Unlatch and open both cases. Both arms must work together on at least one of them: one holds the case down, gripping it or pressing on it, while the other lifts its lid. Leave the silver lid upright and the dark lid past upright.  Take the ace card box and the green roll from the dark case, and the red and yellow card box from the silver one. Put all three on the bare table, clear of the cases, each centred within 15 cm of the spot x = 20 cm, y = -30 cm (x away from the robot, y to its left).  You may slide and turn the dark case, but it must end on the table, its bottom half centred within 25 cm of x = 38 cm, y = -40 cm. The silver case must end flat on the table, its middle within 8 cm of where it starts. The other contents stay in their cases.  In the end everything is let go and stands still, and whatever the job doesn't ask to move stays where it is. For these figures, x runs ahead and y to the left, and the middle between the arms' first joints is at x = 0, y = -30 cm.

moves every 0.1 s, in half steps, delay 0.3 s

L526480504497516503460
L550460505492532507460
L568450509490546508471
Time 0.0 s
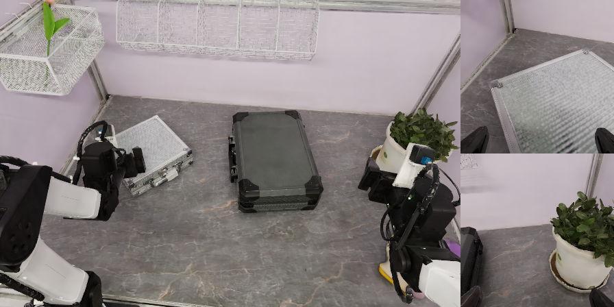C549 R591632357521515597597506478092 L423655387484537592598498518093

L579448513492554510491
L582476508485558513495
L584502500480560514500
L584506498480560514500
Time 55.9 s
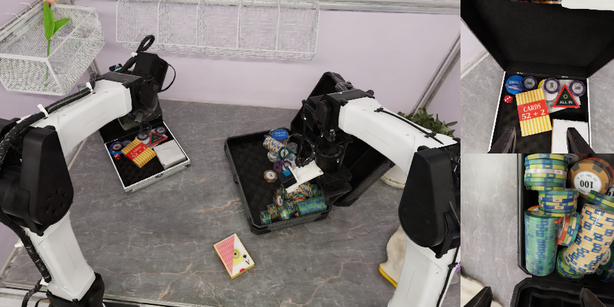C549 R556655352504599488471512595076 L435636399459572556579498561046

L505556485489484487500
L503576488483484486500
L502570490482488488500
L492554498486488491500
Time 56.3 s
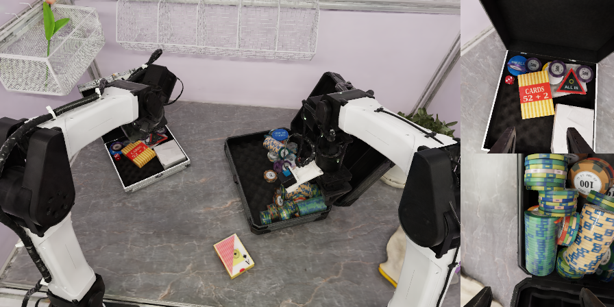C549 R556655352504599488471512595076 L438642394459576550575497566046

L487538505490488492500
L483530513492488492500
L486522515495490493500
L491512514497492493500
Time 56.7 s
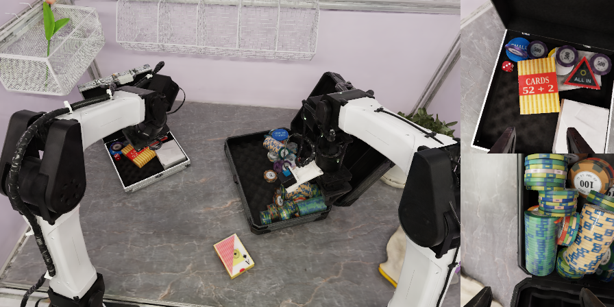C549 R556655352504599488471512595076 L437653394459582541571500571046

L495508513499494496500
L495506513499494496500
L495508511497494495500
L493508511497496495500
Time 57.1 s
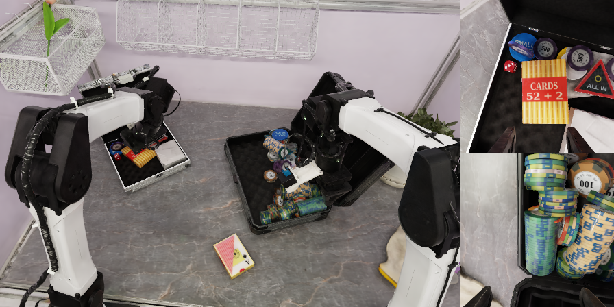C549 R556655352504599488471512595076 L434657396459584537567501574046

L494508509497496495500
L499504506
L503500505
L505496505
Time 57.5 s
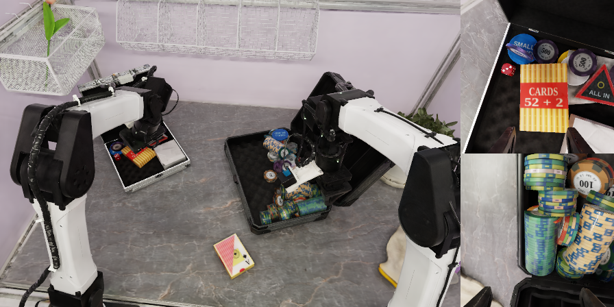C549 R556655352504599489471512595076 L432659397460585534566501575046

L503494503
L503494503
L502496500
hold
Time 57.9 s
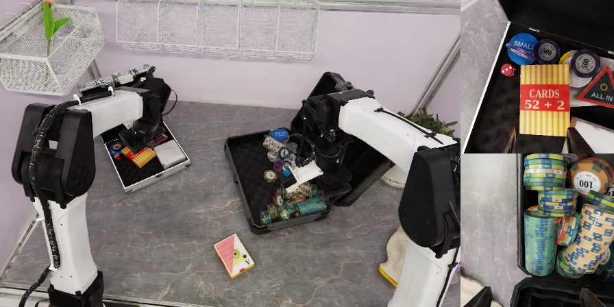C549 R556655352504599489471512595076 L432659398460585534565500576046

hold
hold
hold
hold
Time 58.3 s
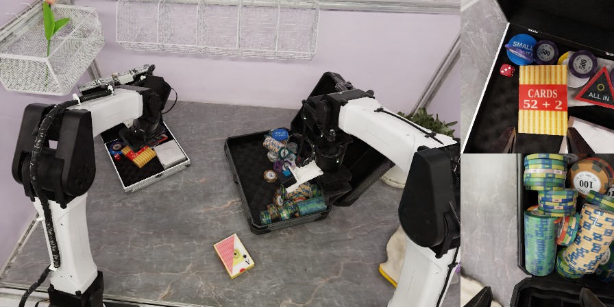C549 R556655352504599489471512595076 L432659398460585534565500576046

hold
R500500500500500500469 L502500502502500500533
R500500500500500500469 L502500502502500500533
R500500500500500500482 L502500502502500500518
hold
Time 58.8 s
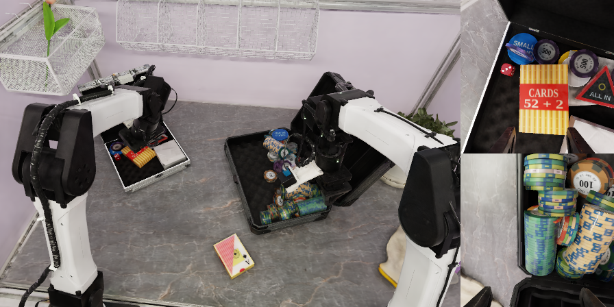C549 R556655352504599489471512595063 L432659398460586533565500576061

hold
hold
R498524500492502498500 L495520515504502501500
R498542500486502497500 L490538526506504499500
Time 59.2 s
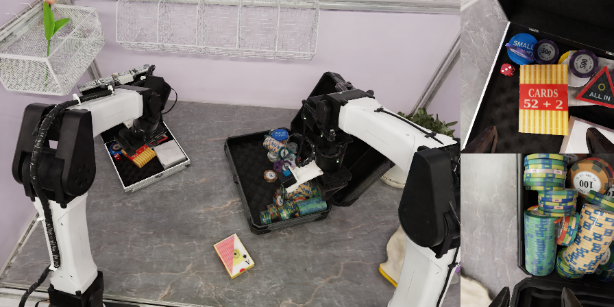C549 R556655352504599489471512595045 L432659398461585534565500576078

R498544500484502497500 L490542525
R498554500482502496500 L484548515500502502500
R496550499486502497500 L484544507
R496546499488502497500 L483542502496504501500
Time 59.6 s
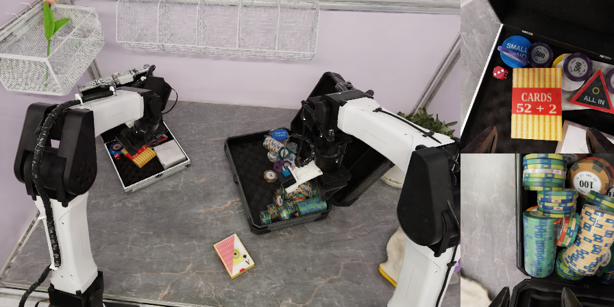C549 R556658352505599486472515595045 L432662401461584537565497576078

R497538497490502498500 L484536498494504501500
R499536496490502498500 L486532499494504501500
R499536494490500498500 L490528498
R500536492492500498500 L493528496
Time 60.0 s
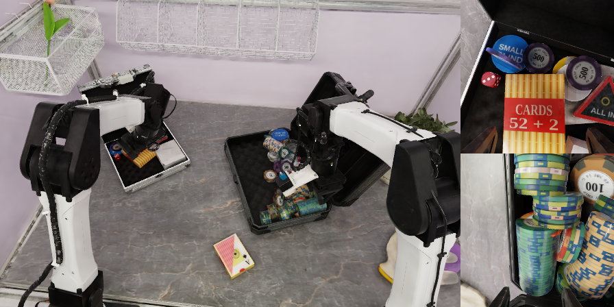C549 R555662353506598482472519594045 L430668402461585536565498576078

R501538488490500498500 L492530492494502501500
R503538484488502497500 L488530491493502503500
R504540480486502497500 L488530489493502503500
R504538480486500497500 L488526489493502503500
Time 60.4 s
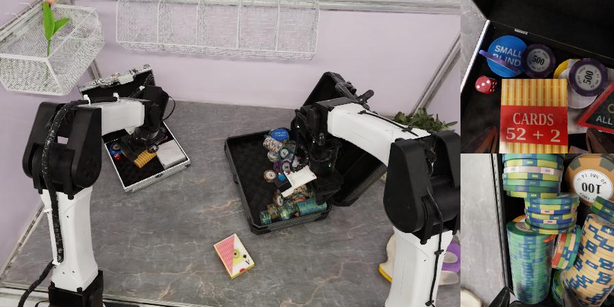C549 R555664354506598483472518594045 L430670403461585536565498576078

R504532480488500497500 L490520490494502501500
R504530482488500497500 L490514492494502501500
R504528482488500497500 L492512490494502501500
R504528482488500497500 L492512490494502501500
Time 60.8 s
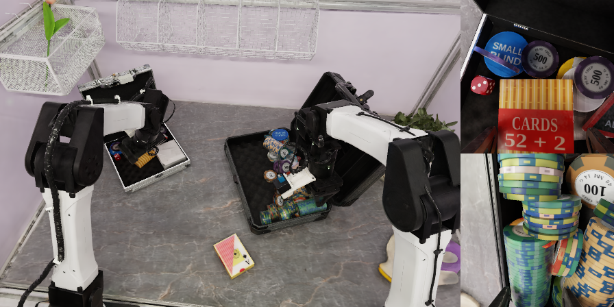C549 R555666353506598482472519594045 L429672403460585535565499576078

R504528482488500497500 L494512490494502501500
R505524485491500496500 L494512490496502501500
R506516491495500497500 L496510491
R507508497 L499506494
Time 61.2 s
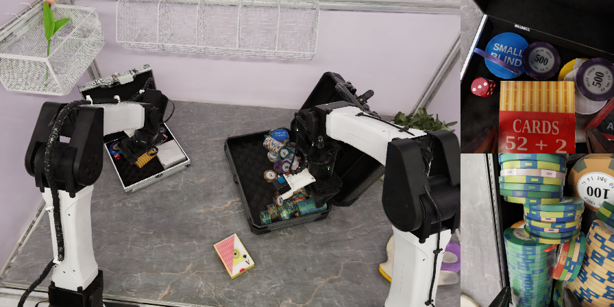C549 R555667352505598480472521594045 L429673403460585535565499576078

R506504499
R504504499 L502498502
R504504499
R504504499
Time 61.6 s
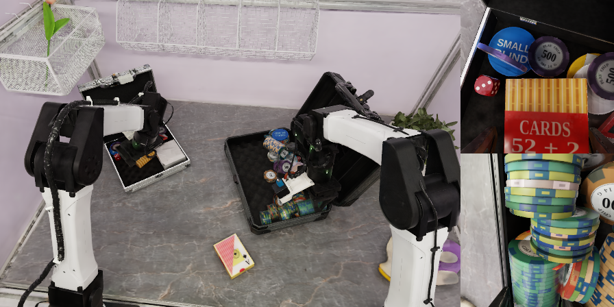C549 R554669351505597477472523593045 L428674402460585533566501575078

R504504501
R504504499
R504504499499500496476 L500498500500500500476
R504504499499500496476 L500498500500500500476
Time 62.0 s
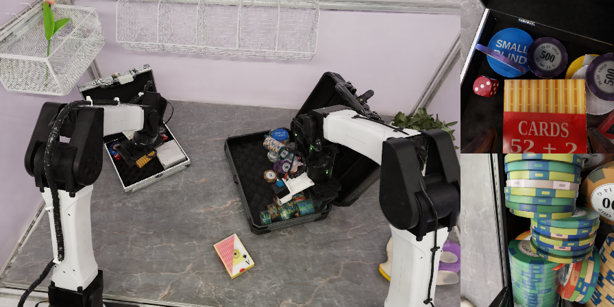C549 R554669351505597477472523593045 L428674402460585534566501575078

R504502499498500498483 L500498500500500500486
R504502499498500498483 L500498500500500500490
R504502499498500498483 L500498500500500500490
R500500500500500500490 L500500500500500500490
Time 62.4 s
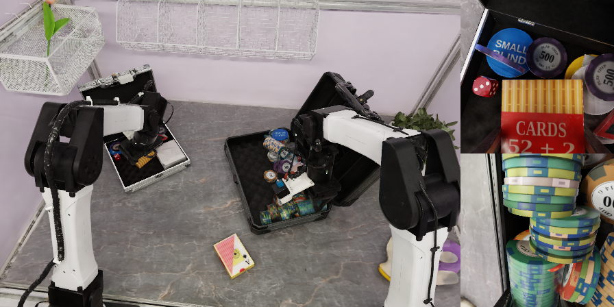C549 R555669351505597478472523593039 L428674402460585534566500575064

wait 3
R504484499 L504472499500504500490
R508468500500498500490 L509446498498510500490
R506454501505496503490 L530432484500520500490
R506438501511494505490 L552420471504530499490
R503424505517492508490 L566414461509536498490
R501424504517494508490 L556434471509528498490
R498410489524494513490 L546452479506526499490
